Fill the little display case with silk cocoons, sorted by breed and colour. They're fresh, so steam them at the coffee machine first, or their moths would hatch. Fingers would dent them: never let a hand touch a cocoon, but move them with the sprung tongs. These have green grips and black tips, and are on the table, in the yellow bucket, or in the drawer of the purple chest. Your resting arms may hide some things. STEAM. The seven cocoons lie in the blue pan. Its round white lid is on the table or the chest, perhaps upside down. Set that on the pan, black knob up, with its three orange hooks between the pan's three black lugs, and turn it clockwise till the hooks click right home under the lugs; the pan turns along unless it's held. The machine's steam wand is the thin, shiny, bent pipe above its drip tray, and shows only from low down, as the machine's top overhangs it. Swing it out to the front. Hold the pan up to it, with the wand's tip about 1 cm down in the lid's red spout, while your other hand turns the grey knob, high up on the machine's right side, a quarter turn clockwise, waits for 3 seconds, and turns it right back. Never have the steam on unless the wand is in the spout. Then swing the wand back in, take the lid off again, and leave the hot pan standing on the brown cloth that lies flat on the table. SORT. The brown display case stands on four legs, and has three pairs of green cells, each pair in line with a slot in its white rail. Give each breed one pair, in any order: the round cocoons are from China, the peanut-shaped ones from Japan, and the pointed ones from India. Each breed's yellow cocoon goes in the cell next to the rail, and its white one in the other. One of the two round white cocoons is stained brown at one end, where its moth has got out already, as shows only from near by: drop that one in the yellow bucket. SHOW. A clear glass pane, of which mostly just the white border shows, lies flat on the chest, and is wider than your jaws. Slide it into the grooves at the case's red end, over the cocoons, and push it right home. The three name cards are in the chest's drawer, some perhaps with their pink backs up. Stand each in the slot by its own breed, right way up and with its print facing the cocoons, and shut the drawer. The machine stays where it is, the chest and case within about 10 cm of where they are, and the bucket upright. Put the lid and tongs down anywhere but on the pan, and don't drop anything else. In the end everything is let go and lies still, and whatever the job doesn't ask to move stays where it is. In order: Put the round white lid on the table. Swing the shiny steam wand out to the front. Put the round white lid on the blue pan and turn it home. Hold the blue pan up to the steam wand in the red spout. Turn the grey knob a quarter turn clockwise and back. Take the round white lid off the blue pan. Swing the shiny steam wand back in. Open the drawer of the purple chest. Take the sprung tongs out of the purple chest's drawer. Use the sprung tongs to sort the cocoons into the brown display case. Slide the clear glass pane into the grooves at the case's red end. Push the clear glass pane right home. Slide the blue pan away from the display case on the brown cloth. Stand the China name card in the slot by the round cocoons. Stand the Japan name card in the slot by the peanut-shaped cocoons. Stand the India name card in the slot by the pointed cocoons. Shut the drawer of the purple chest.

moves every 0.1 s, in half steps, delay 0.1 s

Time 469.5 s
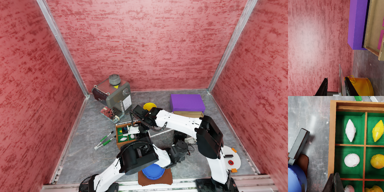C545 R489677336457590494474494596000 L555664354521495598502600504024

R530516491496502485500 L483560499498496506500
R530516491496502485500 L482564501496496509500
R529516493496502485500 L482560501496496509500
R529516493496502485500 L482556501497496507500
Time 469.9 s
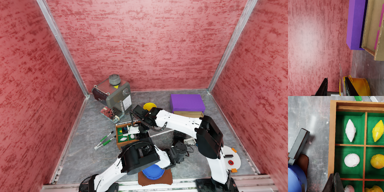C545 R489677336457590494474494596000 L555668354521495598502600504024

R529516493496502485500 L482556501498496510500
R530516491496502485500 L480556500498496510500
R529516493496502485500 L482550501498496510500
R529516493496502485500 L482544501498496510500
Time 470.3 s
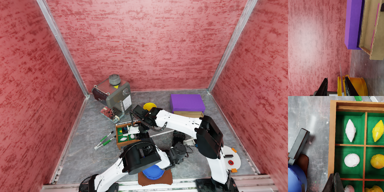C545 R489677336457590494474494596000 L555670354521496598502600504024

R529516493496502485500 L484540502499496508500
R529516493496502485500 L484540502499496508500
R530518491496502485500 L484540502498496510500
R529516493496502485500 L484540502498496510500
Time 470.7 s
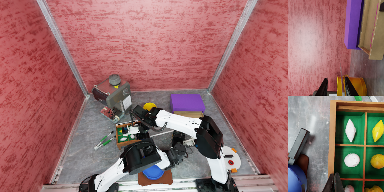C545 R489677336457590494474494596000 L554671354521495598502600504024

R530516491496502485500 L484534502498496510500
R529516493496502485500 L488522502498496506500
R529516493496502485500 L493506501
R529516493496502485500
